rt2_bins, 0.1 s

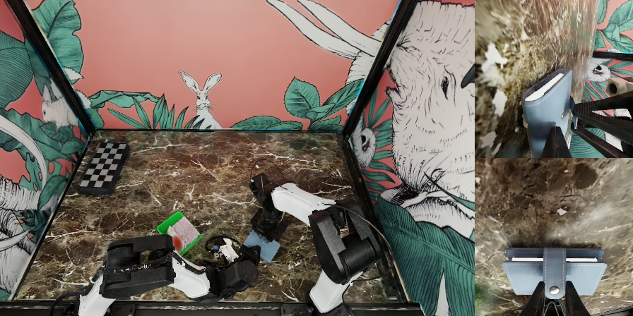R 225 -171 43, -12 7 -99, -57 -82 1, 21. L 192 -146 25, 74 -52 -43, 36 -24 90, 0. Camera -128 -75 881, 63 -1 -77, 0 -100 1

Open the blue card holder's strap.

0 128 128 128 128 128 128 233 128 128 128 128 128 128 255
